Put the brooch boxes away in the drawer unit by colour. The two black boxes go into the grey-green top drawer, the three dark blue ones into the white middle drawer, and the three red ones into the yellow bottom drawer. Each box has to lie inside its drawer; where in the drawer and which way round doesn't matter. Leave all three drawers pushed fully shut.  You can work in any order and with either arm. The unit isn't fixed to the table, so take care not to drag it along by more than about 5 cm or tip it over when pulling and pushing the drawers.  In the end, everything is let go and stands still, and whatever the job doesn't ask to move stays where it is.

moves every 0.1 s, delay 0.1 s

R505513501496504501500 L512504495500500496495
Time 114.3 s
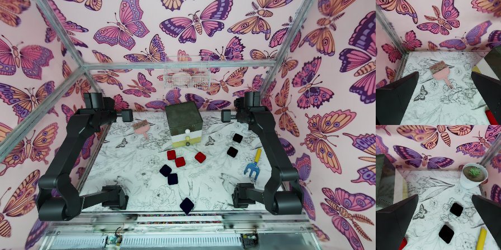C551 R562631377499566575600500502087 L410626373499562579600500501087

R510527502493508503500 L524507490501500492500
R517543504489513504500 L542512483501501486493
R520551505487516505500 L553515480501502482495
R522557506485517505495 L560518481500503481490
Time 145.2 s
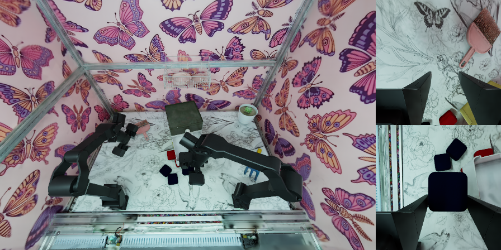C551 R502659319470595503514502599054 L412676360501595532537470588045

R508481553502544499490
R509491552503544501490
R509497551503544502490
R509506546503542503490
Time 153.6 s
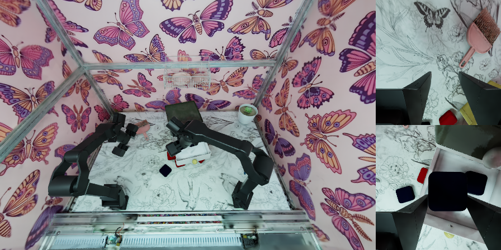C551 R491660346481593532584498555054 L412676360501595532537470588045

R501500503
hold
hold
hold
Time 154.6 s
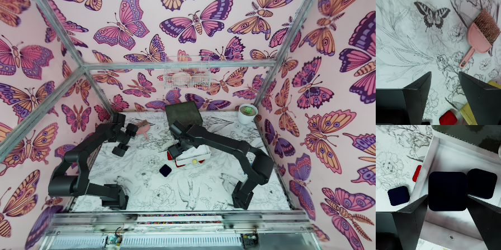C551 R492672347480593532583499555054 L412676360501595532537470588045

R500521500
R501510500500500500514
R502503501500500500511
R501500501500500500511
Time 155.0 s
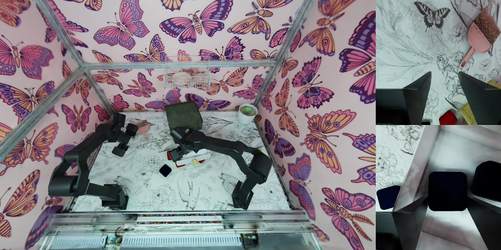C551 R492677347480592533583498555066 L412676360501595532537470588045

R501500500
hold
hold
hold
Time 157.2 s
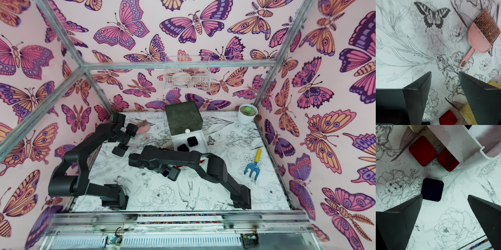C551 R466680322517595527584501446073 L412676360501595532537470588045

R484512508502511500500
R492506504501506500500
R497502501
hold
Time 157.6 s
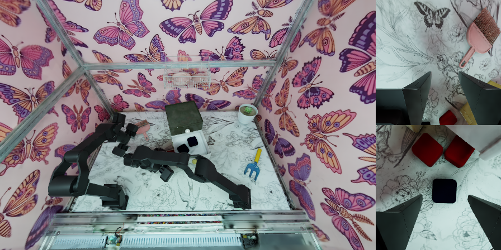C551 R463684324520594527578501438073 L412676360501595532537470588045

hold
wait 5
R500512500500501498500
R500524499499502496500
R500533499499501496500
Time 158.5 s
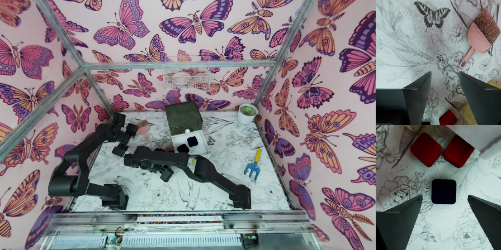C551 R463686324522594527578499437073 L412676360501595532537470588045

R499533500
R500524500
R500514500
R500506500500501500460
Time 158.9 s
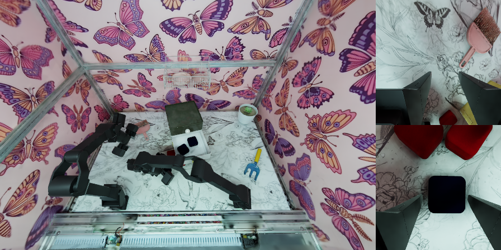C551 R463698324524593526577498437073 L412676360501595532537470588045

R499503500500501500460
R499501499500500500460
R499500500500500501460
R499501500500500500460
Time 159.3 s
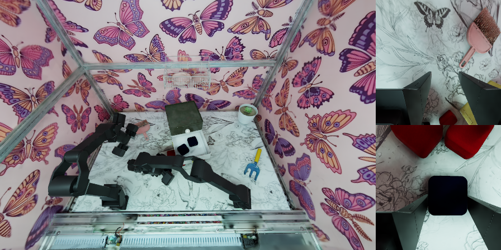C551 R463698324525593526577497437054 L412676360501595532537470588045

R500500499500500500460
hold
hold
hold
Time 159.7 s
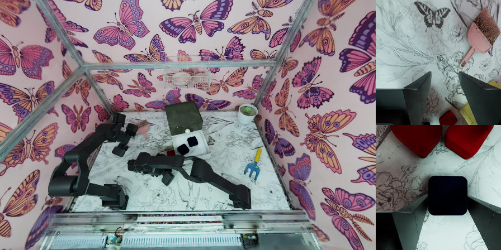C551 R464698324525593526577497437054 L412676360501595532537470588045

hold
R500488500
R500475500500500502490
R501456499500495505490
R502443498500491506490
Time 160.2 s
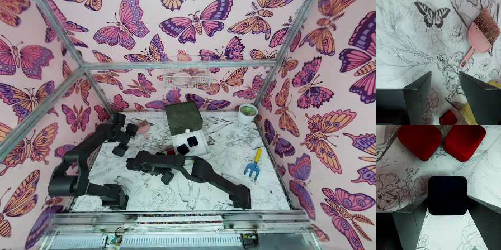C551 R464690324522594526578499437054 L412676360501595532537470588045

R505437496499482506490
R509436495498476505490
R518439499498469503490
R524442503499467502490
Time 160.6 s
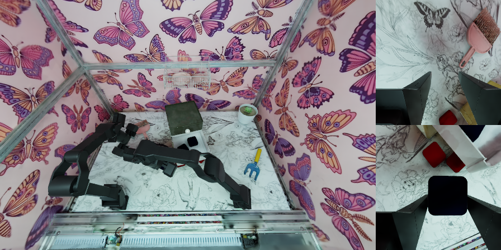C551 R466664323506596528593504464054 L412676360501595532537470588045

R537456513501467501490
R547467519502467500490
R553486526503474498490
R554499529504479498490
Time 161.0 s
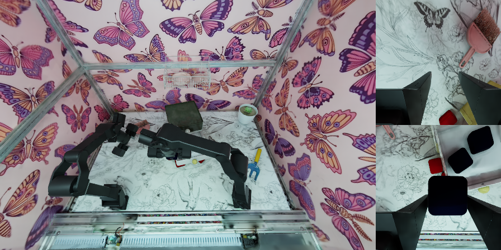C551 R484650330494596528600504509054 L412676360501595532537470588045

R552511530504486497490
R549516530504490497490
R540518525503494497490
R534517522502496498490
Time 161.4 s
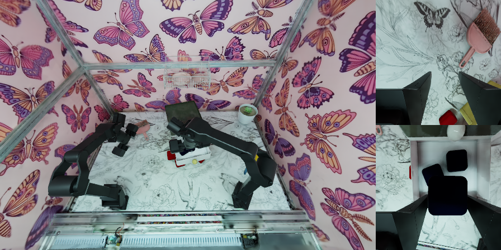C551 R503656342494595530597499523054 L412676360501595532537470588045

R523512515502498499490
R516508510502499499490
R507503505
R502500502
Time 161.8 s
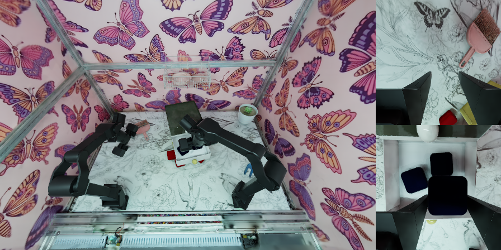C551 R510660346494595531597498524054 L412676360501595532537470588045

hold
hold
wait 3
R500513500
R501526500499501501490
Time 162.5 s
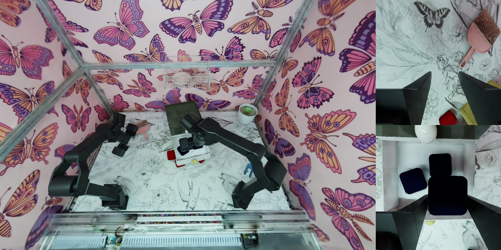C551 R510661346494595532597497525054 L412676360501595532537470588045

R500535499
R500537500
R500531500
R500523499
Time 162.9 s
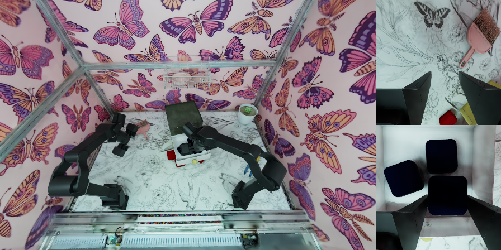C551 R511675346494595531597498524054 L412676360501595532537470588045

R501511500500500500514
R502504500500500500511
R501500500500500500511
hold
